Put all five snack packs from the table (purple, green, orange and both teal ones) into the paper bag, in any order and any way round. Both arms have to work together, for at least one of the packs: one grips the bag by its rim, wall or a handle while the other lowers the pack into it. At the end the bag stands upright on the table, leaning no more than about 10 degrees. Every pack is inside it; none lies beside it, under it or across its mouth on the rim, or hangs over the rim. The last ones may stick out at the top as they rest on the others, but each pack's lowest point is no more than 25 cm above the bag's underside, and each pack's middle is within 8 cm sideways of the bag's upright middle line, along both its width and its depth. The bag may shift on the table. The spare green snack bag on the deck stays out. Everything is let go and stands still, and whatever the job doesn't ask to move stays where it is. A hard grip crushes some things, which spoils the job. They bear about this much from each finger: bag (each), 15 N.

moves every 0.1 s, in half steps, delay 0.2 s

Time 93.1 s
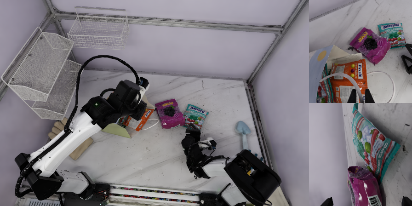C558 R550717350512542590492591459081 L487667351541572557580503440007

R498496502
R498496502
R496496502
R498496502
R498496502
R498496502
R498496502
R498496502
R497514516
R499532532
R500548544500500498500
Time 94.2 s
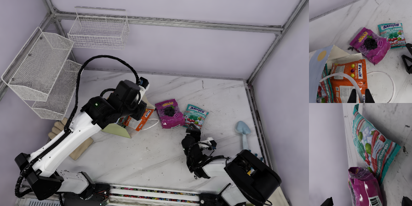C558 R551716350513541590491591460081 L487667351541572557580503440007

R496550547
R495528551504494500500
R497510556504494502500
R503512556500492500500
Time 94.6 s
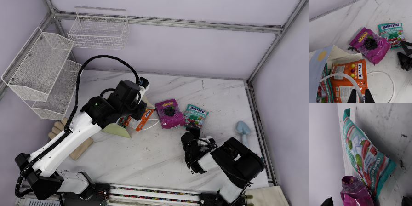C558 R553723356516542589491591459081 L487667351541572557580502440007

R503512554498492498500
R512516547496498496500
R517520535496504496500
R516520521494504497500
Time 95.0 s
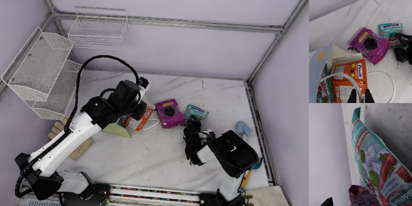C558 R555722367517539591487592463081 L487667351541572557580503440007

R517526512491508495500
R519526510491510495500
R523526510491512495500
R525526506492512497500
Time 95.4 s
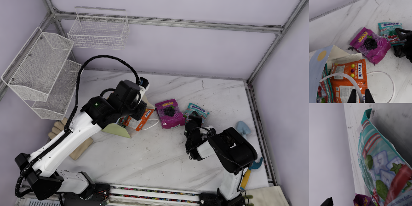C558 R558721371521538590486592464081 L487667351541572557580502440007

R522526502492510497500
R516524499492508497495
R512522497492504497495
R508520497492502497495
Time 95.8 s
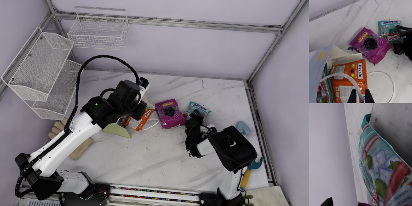C558 R560721373525538589484592465080 L487667351541572557580502440007

R508514497494502497495
R504510500494502497495
R504506502494502497495
R504504502496502496495
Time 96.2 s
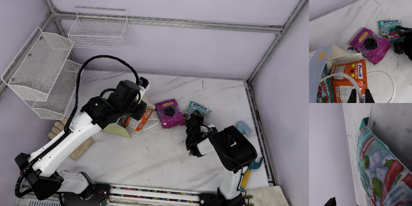C558 R561722373526539588484592464072 L487667351541572557580502440007

R504504500496500498495
R504504498498500498495
R504502498498500498495
R502502498500500498495
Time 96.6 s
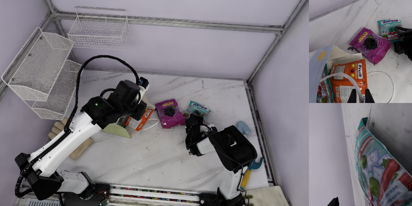C558 R561722374527541587485591462065 L487667351541572557580502440007

R500502498500500498495
R500502498500500498495
R500502498500500498495
R502502498500500498495
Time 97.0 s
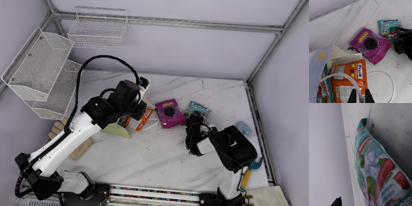C558 R561722374527541587485591462059 L487667351541572557580502440007

R500502498500500498495
R500502498500500500495
R500502498500500500495
R500502498500500500495
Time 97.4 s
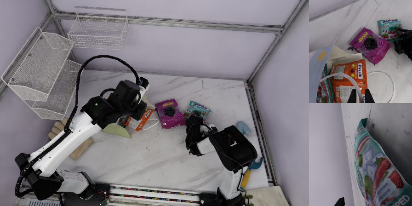C558 R562722374527541587485591462053 L487667351541572557580502440007

R500502498500500500495
R500502498500500500495
R500502498498500500495
R502502498498500500495
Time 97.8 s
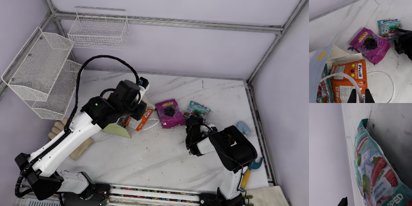C558 R562722374528540587485591462045 L487667351541572557580502440007

R502502498498500500495
R500502498498500500495
hold
hold
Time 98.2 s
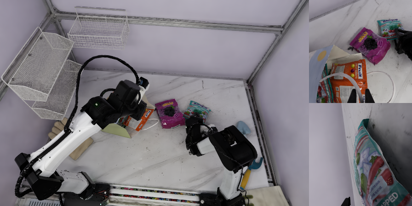C558 R562722374528540587485591462039 L487667351541572557580502440007

hold
hold
hold
hold
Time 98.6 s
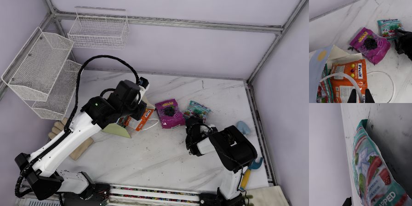C558 R562723373528541587485591461037 L487667351541572557580502440007

R500496502502500502495
R500496502502500502495
R498496502502500502495
R498496502502500502495
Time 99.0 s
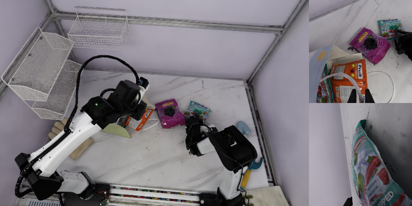C558 R562723373528542587486591461034 L487667351541572557580502440007

R498496502502500502495
R498496502502500500495
R498496502502500500495
R498496502502500500495
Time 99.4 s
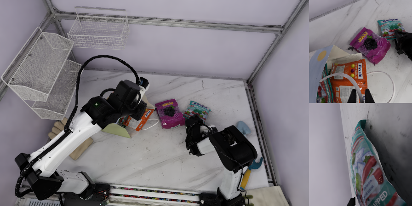C558 R562723373528542587485591461028 L487667351541572557580502440007

R500496502502500500495
R500500500500500500495
R502504500498500498495
R502506498498500498495
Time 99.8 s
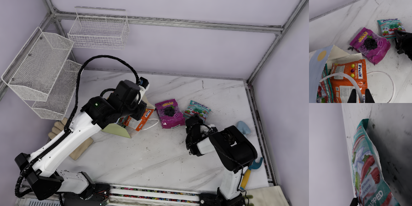C558 R562722374527540587484592463022 L487667351541572557580502440007

R502506498498500498495
R500506498498500498495
R500506498498500498495
R502506498498500498495
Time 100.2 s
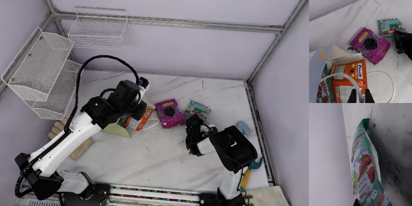C558 R562722374527540587484592463015 L487667351541572557580502440007

R502504500498500498495
R502504500
R500504498
hold
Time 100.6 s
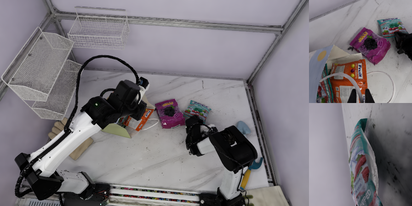C558 R562722373528540587485591463010 L487667351541572557580502440007

R500504498
R502504500
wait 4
R519468506494490499500
R537432513489482495500
R539402508485470493500
R524384504487458493500
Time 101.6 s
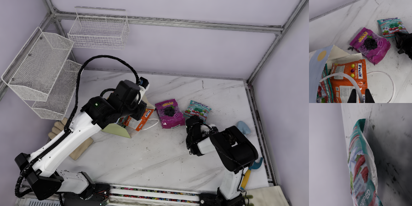C558 R563721374527543586487590460009 L487667351541572557580502440007

R491390491487446495500
R474402480486440495500
R457410468486438497500
R448408461488436499500
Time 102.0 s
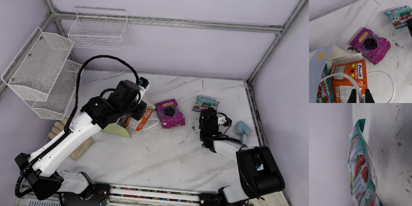C558 R571705373517548586496588452009 L487667351541572557580502440007

R434402458492436503500
R426394455497436506500
R413390452499438510500
R407386450499438514500
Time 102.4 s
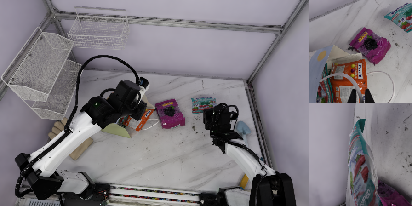C558 R566694368494556583511583445009 L487667351541572557580502440007

R401382449497440514500
R399380445497440514500
R392378436497440514500
R393380428497438514500
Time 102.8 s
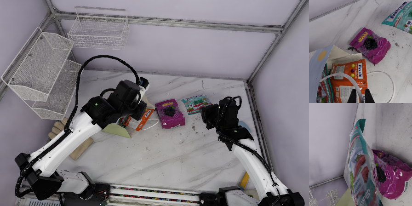C558 R555680362472559575522580445009 L487667351541572557580502440007

R402384417497440510500
R409388410497440508500
R419400403494440505500
R424412399492440501500
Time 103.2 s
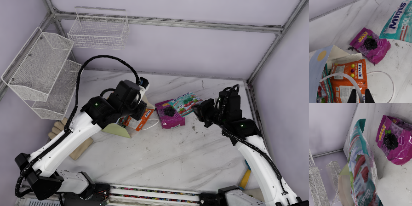C558 R540661351449561561535579450009 L487667351541572557580502440007

R436440416492450501500
R446464435494462503500
R458482454496472504500
R465480469499478506500
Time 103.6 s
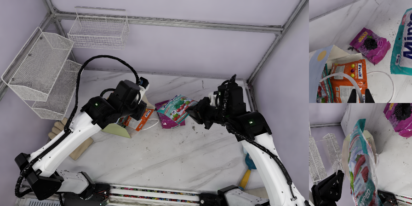C558 R531652341439564547547577456009 L487667351541572557580502440007

R468470479505480508500
R466462483507482509500
R466460481509482511500
R466460483507482511500
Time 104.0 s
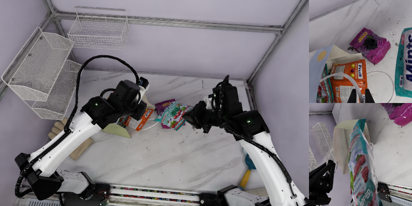C558 R528654336438568538553573457009 L487667351541572557580502440007

R471462487507486511500
R473462490507488511500
R477464492507490513500
R480464496509490513500
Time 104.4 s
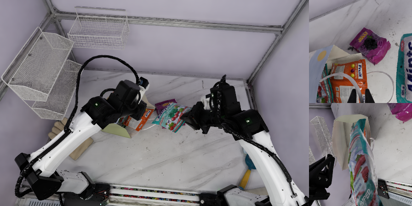C558 R526653334437569536555572458009 L487667351541572557580502440007

R480464498509492513500
R480464498509492513500
R480464498509492513500
R482466498509492511500
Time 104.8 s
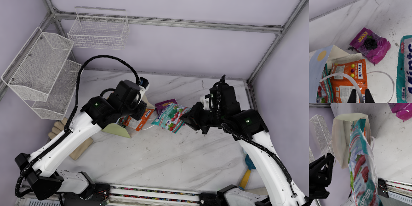C558 R525653334436569535555572459009 L487667351541572557580502440007

R486472501507494509500
R492482503505498508500
R496492502
hold
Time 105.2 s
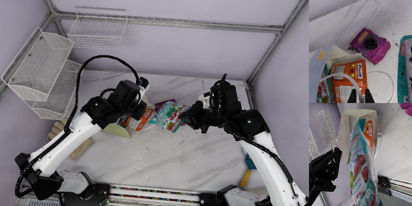C558 R523649333432565535553576463009 L487667351541572557580502440007

hold
R502504500
R502506500
R502504500
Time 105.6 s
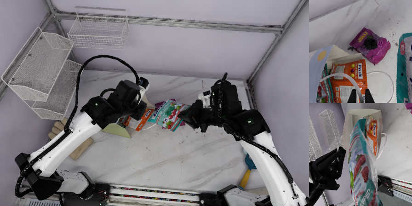C558 R523648333431563536552577464009 L487667351541572557580502440007

R502504500
R502504500
R502504500
R502504500
R502504500
R491516507492486503500
R481526514486472505500
R468538519481460510500
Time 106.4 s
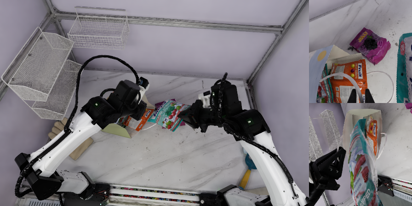C558 R523648333431563535552577463009 L487667351541572557580502440007

R464538521481456512500
R451534519487460513500
R443528517493466513500
R455516510497476510500
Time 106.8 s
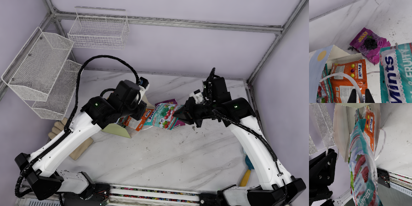C558 R517658339425564515556574463009 L487667351541572557580502440007

R448516519501484510500
R442518525505490510500
R440522530505492508500
R439540536501496506500
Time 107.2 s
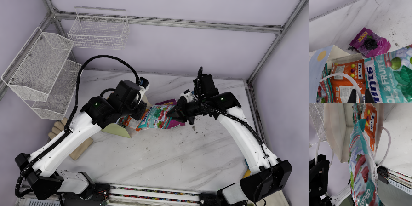C558 R510663342422562508557575467009 L487667351541572557580502440007

R439554540
R449550535
R447552539
R446552541
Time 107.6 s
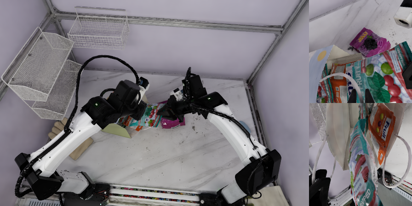C558 R501669347421560506556577468009 L487667351541572557580502440007

R459542534
R457546534
R457544536
R465536529
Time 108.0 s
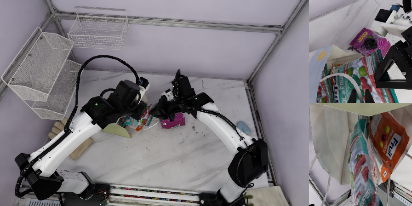C558 R494675351420560506556577468009 L487667351541572557580502440007

R464534527
R466524527
R468526527
R474520524
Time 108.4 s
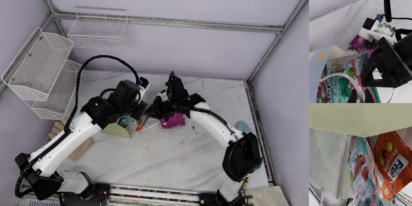C558 R489681354420560506555577468009 L487667351541572557580502440007

R476522520
R477522516
R481520516
R483518516
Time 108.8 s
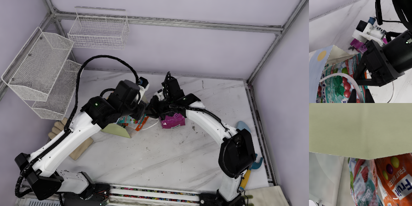C558 R486683357420560507555577469009 L486667351540572557580503440007

R484520518
R483522516
R483524514
R489524511497500494519
